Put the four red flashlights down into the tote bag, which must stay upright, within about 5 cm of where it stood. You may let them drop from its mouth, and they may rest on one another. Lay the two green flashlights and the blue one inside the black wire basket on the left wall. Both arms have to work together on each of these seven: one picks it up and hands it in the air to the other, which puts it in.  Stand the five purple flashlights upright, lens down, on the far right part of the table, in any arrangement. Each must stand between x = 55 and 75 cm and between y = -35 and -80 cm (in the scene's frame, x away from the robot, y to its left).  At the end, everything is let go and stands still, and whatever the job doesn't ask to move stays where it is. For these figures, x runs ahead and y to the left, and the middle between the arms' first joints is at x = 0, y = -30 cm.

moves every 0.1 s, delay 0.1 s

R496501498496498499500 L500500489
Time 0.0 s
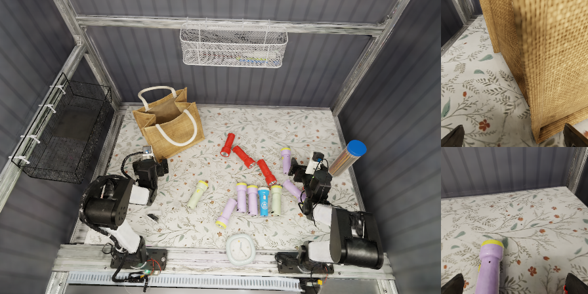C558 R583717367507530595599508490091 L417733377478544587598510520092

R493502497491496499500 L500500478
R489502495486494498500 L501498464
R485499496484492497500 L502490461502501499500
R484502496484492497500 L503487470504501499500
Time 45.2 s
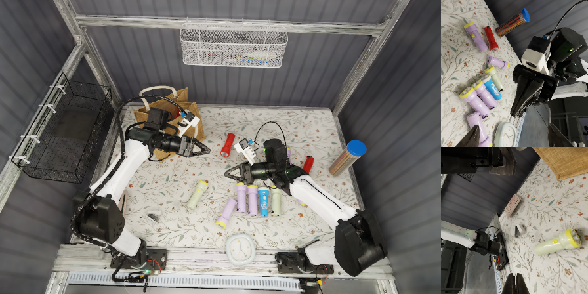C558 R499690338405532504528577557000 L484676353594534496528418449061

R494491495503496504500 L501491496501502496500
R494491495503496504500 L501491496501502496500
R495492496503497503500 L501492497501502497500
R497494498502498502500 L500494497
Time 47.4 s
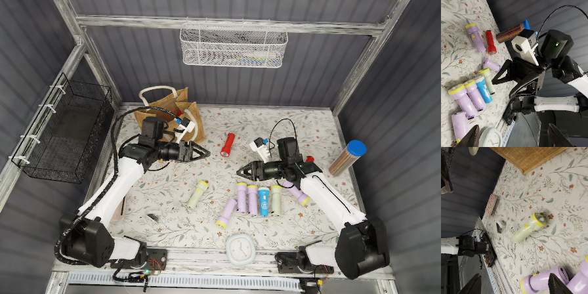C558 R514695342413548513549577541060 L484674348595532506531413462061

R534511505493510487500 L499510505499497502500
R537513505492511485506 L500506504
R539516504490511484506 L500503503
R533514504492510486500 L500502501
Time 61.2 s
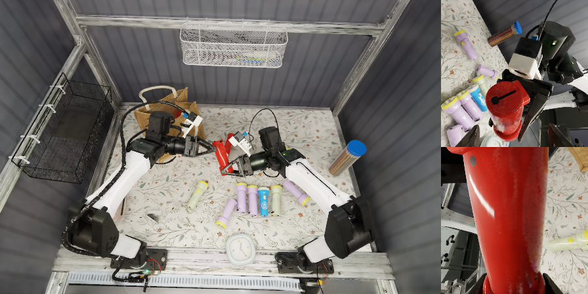C558 R498684338406530486518581557046 L491671352596527502525414455062

L521515509497495502500
L516512509497495502500
L509510507497495502483
L505510505497496502483
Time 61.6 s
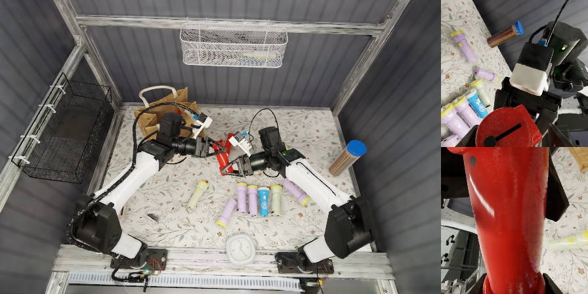C558 R498684338406530486518580557046 L498674353596527502525414456055

L503510504497496502491
L503509502497497501500
L503509502498498501500
L503509501497498502500
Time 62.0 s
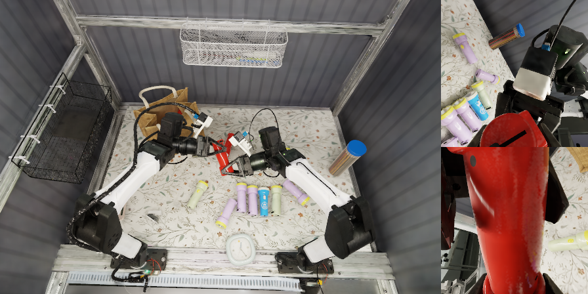C558 R498684338406530487518580557046 L498674353596527504526414456045

L502508501498498502460
L501506501498498501460
R500502500 L501504500498499501465
L500503500498499501465
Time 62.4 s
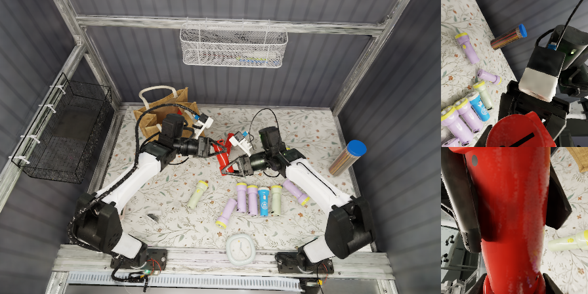C558 R498684338406530487518580557046 L499675354596528505527414457036

L500502500499499501465
R500501501500500500520 L500502500
R499501501500500500520 L500502499
R499501501500500500519 L500502499
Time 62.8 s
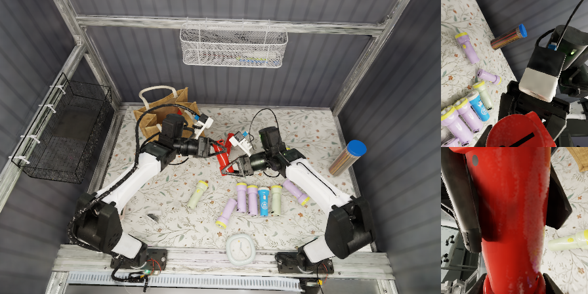C558 R498684338406530487518580557055 L499676354596529505528414458036

hold
L499497500
L499497500
R509499503 L496495500
R518496505499501499500 L493495500
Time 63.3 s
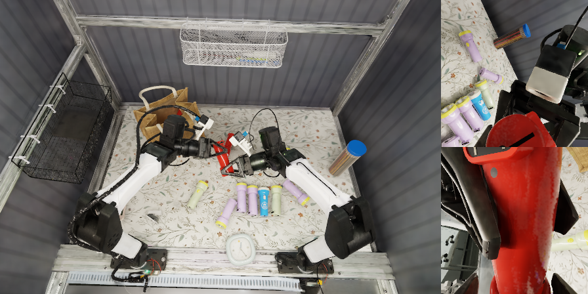C558 R498684338406530487518580557065 L499677354595530506530413460036

R525497509498503496500 L485490500503501500490
R528498512496505493500 L476485502505500501490
R520505511494507490500 L467476506508498504490
R513514511492509487500 L464465507512497506490
